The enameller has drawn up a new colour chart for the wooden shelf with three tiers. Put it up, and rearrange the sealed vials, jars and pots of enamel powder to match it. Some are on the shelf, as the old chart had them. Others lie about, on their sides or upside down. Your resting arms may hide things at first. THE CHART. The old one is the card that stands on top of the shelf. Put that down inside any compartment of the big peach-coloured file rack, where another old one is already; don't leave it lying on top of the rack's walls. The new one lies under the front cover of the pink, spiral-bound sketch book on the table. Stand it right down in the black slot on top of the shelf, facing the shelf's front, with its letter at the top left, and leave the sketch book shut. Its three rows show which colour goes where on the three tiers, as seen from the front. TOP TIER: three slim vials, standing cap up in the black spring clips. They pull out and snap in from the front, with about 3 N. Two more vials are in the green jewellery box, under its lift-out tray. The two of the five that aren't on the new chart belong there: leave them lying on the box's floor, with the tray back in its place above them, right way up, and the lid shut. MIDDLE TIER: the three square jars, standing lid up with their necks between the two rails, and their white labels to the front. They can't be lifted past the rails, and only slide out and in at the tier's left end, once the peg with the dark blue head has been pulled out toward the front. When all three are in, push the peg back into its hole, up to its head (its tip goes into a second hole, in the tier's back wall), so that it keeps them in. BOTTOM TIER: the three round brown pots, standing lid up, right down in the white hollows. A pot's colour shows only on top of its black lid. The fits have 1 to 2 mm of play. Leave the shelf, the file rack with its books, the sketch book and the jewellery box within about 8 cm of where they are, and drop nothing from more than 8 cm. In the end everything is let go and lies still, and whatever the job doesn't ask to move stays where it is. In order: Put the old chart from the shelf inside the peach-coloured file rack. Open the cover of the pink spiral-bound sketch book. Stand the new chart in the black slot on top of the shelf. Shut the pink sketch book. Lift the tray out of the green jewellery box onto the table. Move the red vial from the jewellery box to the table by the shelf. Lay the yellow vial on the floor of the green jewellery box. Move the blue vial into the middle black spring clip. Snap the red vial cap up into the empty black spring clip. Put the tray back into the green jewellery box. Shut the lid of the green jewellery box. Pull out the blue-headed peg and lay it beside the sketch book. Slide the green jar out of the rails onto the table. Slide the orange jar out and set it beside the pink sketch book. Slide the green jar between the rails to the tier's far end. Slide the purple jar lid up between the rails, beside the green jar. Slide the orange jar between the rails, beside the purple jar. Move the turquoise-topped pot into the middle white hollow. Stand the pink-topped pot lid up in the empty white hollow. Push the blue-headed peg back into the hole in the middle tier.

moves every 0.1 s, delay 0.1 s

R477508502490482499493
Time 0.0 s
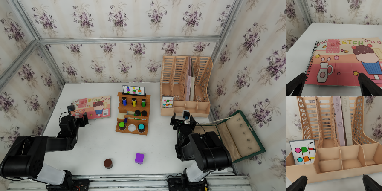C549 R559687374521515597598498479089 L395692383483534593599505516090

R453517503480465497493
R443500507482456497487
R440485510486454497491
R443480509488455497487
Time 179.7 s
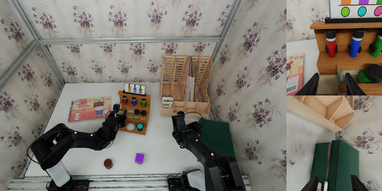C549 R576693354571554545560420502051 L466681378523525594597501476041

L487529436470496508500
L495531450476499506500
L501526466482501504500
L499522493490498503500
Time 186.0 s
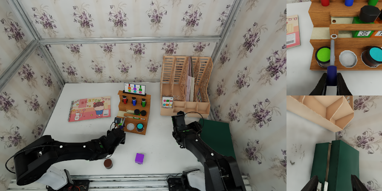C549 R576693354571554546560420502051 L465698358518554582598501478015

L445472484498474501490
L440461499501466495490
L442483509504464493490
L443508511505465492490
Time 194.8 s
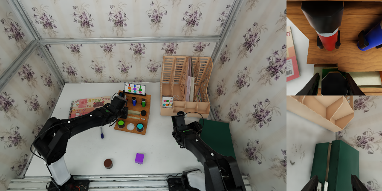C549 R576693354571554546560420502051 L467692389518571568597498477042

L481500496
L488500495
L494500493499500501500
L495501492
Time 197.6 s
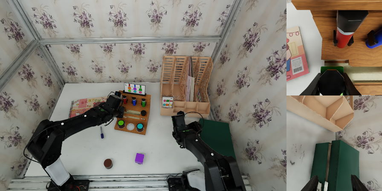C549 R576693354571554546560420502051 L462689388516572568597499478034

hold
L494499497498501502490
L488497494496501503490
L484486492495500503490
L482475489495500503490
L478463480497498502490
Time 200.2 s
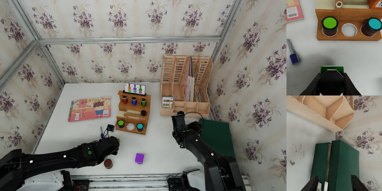C549 R576693354571554546560420502051 L457699340519570569597496477034

L492509498498499504490
L496504499
L497501499
L498501499
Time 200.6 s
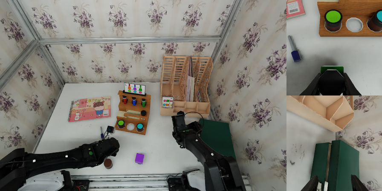C549 R576693354571554546560420502051 L456701340517571568597498478034

L498501499
hold
hold
hold
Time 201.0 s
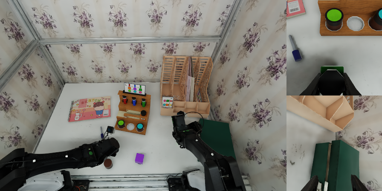C549 R576693354571554546560420502051 L455701340516572568597500478034

hold
hold
L501499500501500500524
L501499500501500500524
L501499500501500500522
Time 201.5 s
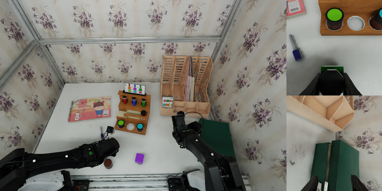C549 R576693354571554546560420502051 L455701340515572568598500478056

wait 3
L497502499499500501500
L493504497498499503500
L486501490497497505500
L479498482496496508500
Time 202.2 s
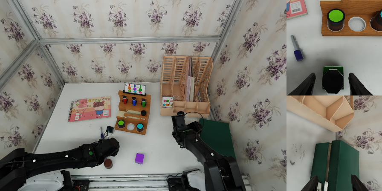C549 R576693354571554546560420502051 L454701340514572568598501479057

L490481477498500504500
L505464476500504499500
L530458501501505496500
L546462525501503497500
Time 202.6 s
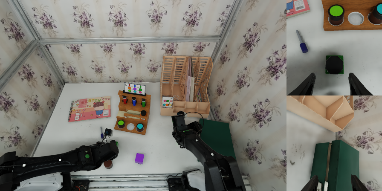C549 R576693354571554546560420502051 L456693333517572567597500476057

L550474541499500502500
L548482544497501505500
L549481543496502504500
L549481542496503504500
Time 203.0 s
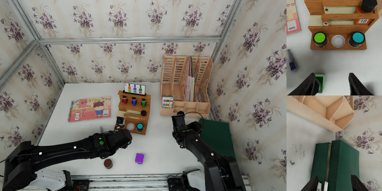C549 R576693354571554546560420502051 L473685348514571569598501479057

L552480542497503502500
L553481543497503501500
L546487540498503500500
L538495536499503499500
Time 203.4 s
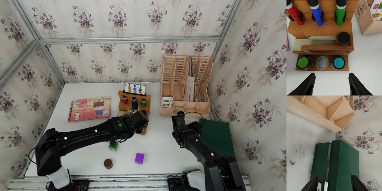C549 R576693354571554546560420502051 L490677362515570570598500479057

L519511527498503501500
L508522522496502502500
L503519514496502502500
L504510508498502500500
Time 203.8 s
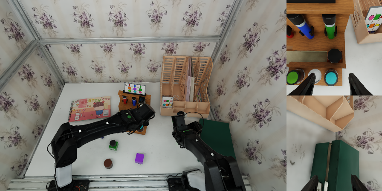C549 R576693354571554546560420502051 L496680371514571570598501480057

L507501504499503499500
L508498502499503498500
L507498502499503498500
L507499502499503498500
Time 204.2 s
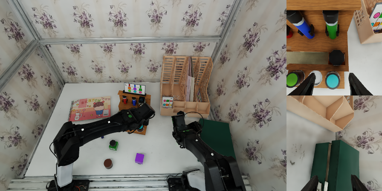C549 R576693354571554546560420502051 L496681372513571569598501480057

L505501501499502499500
L503502501
L501502501
hold
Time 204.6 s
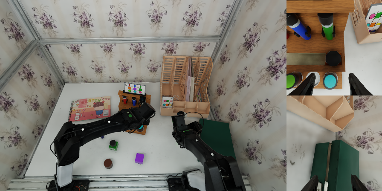C549 R576693354571554546560420502051 L498681372515571568598500478057

hold
hold
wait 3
L503507508501501499500
L507514515501502497500
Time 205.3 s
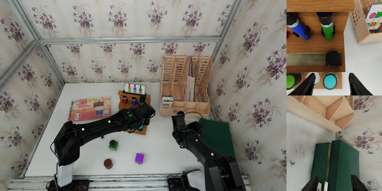C549 R576693354571554546560420502051 L498681373516571568598500478057

L507519519
L506522518
L503520514500501500500
L502518511
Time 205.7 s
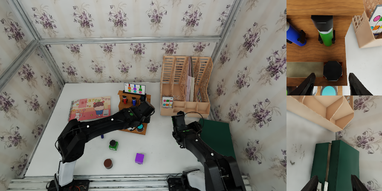C549 R576693354571554546560420502051 L499686378517571569598498478057

L499513507500502500485
L496509505500502500485
L487507503500502500490
L479508502
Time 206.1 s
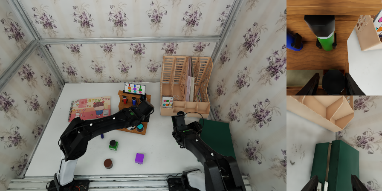C549 R576693354571554546560420502051 L499689382518570569597498477042

L471505501
L466498502
L462498502
L463498502
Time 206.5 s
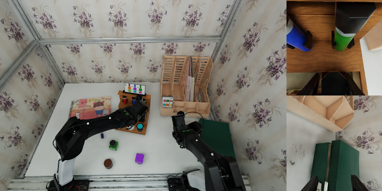C549 R576693354571554546560420502051 L492692384519570569597497477041

L465498500
L466498500
L466498499499502502500
L466498499499502502500
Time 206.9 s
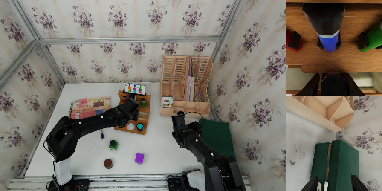C549 R576693354571554546560420502051 L482692386518571569597497477041

L466499499
L466499499
L467499498
L469499498
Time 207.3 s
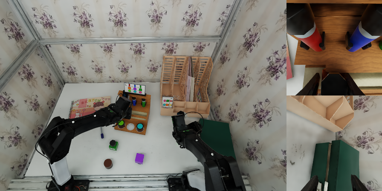C549 R576693354571554546560420502051 L471692389518571568597498477041

L471499497499501501500
L472500497499500501500
L480500495
L488499493
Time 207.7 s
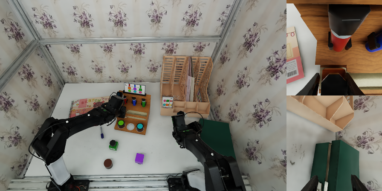C549 R576693354571554546560420502051 L463692391517571568598498478041

L493500492
L494501491498500501500
L495499489498500502500
L496498487497500503500
L498493489498501502500
L500489491499501501500
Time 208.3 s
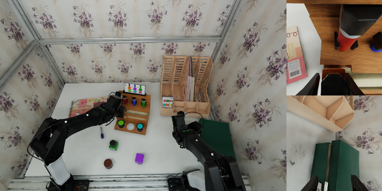C549 R576693354571554546560420502051 L462692390517572568598498478041

L500489492
L500489492
L500489493501500500460
L500489493501500499460
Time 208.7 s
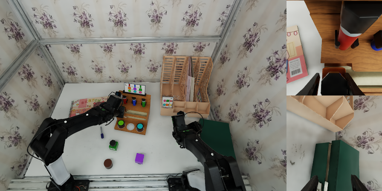C549 R576693354571554546560420502051 L462691390516572567598498478034

L499491493501500500467
L500490494501500500467
L500491495501500499467
L501492497
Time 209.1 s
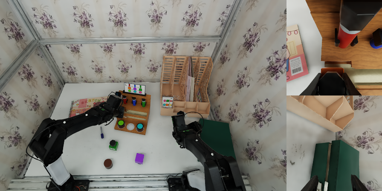C549 R576693354571554546560420502051 L462691389516573566597499478034

L501494499
hold
hold
L499503500
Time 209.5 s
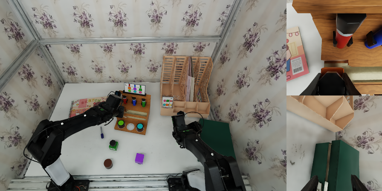C549 R576693354571554546560420502051 L462689388517572567597498477034

L499502501
hold
L501499502
L500499502
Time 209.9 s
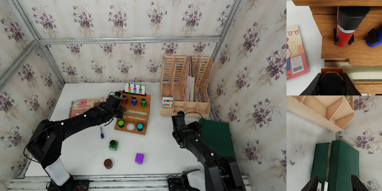C549 R576693354571554546560420502051 L462689388517572567597499477034

L501499502
L501499502
hold
hold
hold
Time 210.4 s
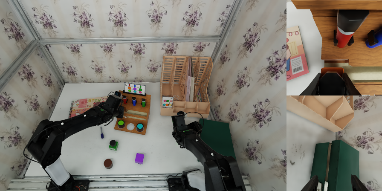C549 R576693354571554546560420502051 L462689388517572567597498478034

L494498498499500502490
L488496495497500503490
L487483495498501503490
L488470494499502502490
L479463491502504500490
L473461488504505498490
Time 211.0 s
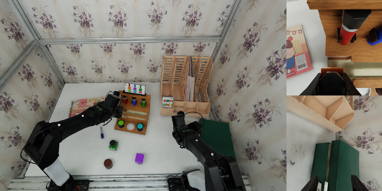C549 R576693354571554546560420502051 L459686387516573567597500478034

L458480477503506498490
L447504468500507499490
L442525461496508501490
L444528461496509501490
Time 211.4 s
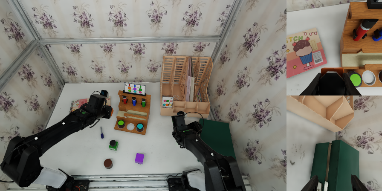C549 R576693354571554546560420502051 L444679380517569570597498477034

L447522464499509500490
L449517466502509499490
L451513475505506499490
L454513483506503499490
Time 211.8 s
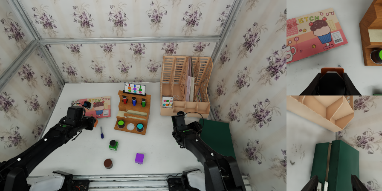C549 R576693354571554546560420502051 L418688367515571569598499480034

L474522491504503499490
L491531495502504499490
L505532495498506498490
L507530494496506498490
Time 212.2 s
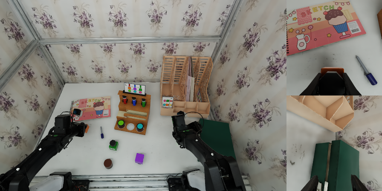C549 R576693354571554546560420502051 L409697363512571569599500483034

L507516498498505498490
L506508500500505498490
L506503501500504498490
L506503500500504498490
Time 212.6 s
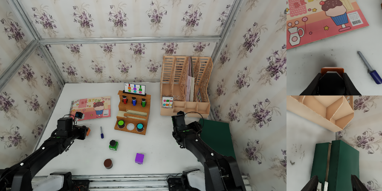C549 R576693354571554546560420502051 L409700362513572568598500482034

L506504499499504498490
L506505498498504498490
L505504498498503498490
L504503498499502499490
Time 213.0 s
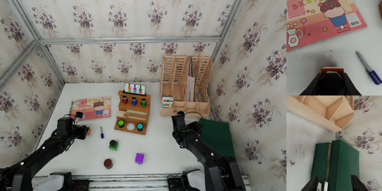C549 R576693354571554546560420502051 L410701362515572568598499480034

L502501499
hold
hold
hold
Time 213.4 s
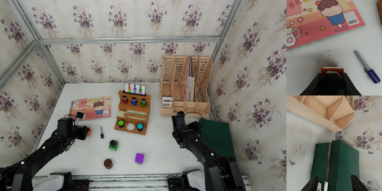C549 R576693354571554546560420502051 L411701362516572567598498479034

hold
R490508474491506510500 L500500500500500500524
R480515448483513519500 L500500500500500500524
R464508437480517527500 L500503496498500500522
R456500434479519531500 L500507492495501500500
R448493432479520534507 L499507480491501500500
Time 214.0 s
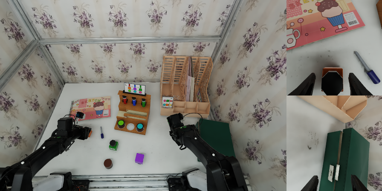C549 R568694346562570535573432504051 L411701362516572568598498478057

R443491430477521535507 L499506469488501500500
R438490429476520536507 L490494462489494500500
R436488431476520536500 L482483459491487500500
R438487434476518535500 L495474461496484501500
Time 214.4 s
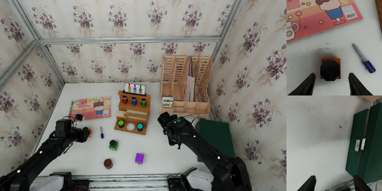C549 R548689333535592518593464500060 L410700356516575564598497479057

R440485438478516533500 L511469464499482503500
R454485450483510526500 L531476466501486502500
R466486461488506519505 L535484467502485500500
R482490474492504511505 L533493467502484499500
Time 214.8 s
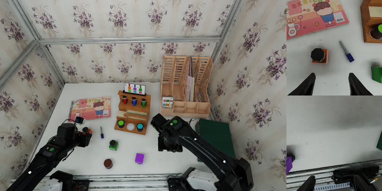C549 R529685319504600501600496493063 L423688344516571569598497481057

R492493483494502505500 L532494468503484498500
R498495488495502502500 L541491469504489498500
R500495491497500501500 L551489470504494498500
R501496492497500501500 L549493480504497498500
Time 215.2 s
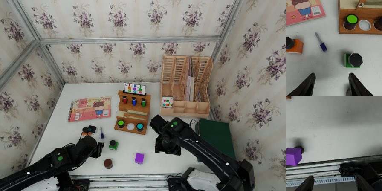C549 R526684316499600498600500491065 L441689332520571567597495476057

R501496492 L544497491505499498500
R501496493 L516507508504494501500
R501497495 L499510517504493503500
R501498497 L492505517504493502500
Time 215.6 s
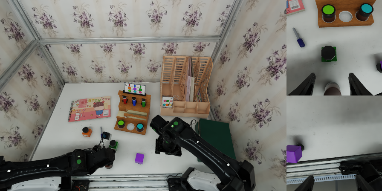C549 R526684315499600496600501491065 L454693327522573565596496472057

L490503512504495503500
L491501506503497504500
L491501504503498505500
L490501504502497505500
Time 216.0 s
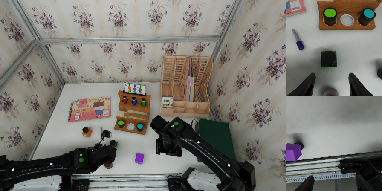C549 R526683314499600495600501491065 L455693330521572566597495475057

L489501504502497505500
L490502503502497505500
L491501502502498504500
L493502501501499504500
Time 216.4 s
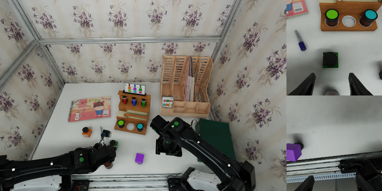C549 R526683314499600495600501491065 L454693331519571568597497476057

L495501500
L497501500
hold
hold
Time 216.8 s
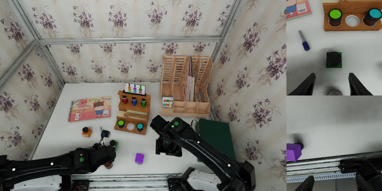C549 R526683314499600495600501491065 L452694331516571568597500477057

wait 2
L510505507501502496500
L519510515502504494500
L518517519502503495500
L517518520501503495500
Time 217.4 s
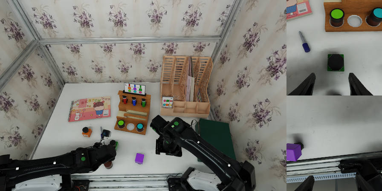C549 R526683314499600495600501491065 L452697334515571569597502478057

L513515515499502496500
L509512511499502496500
L510506505499502496500
L510502501499503496500
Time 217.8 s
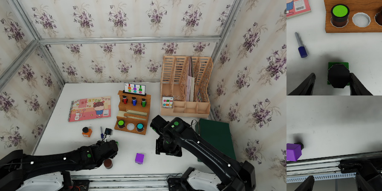C549 R526683314499600495600501491065 L452703338513571569598503479057

L511499500499503496500
L510499500499502496500
L510499500499502496500
L509499499499502496500
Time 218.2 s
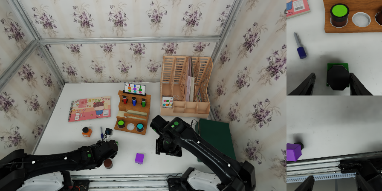C549 R526683314499600495600501491065 L452703339513571569598503478057

L508499500499502496500
L506498500499501497500
L504499500499501498460
L502499500500500499460
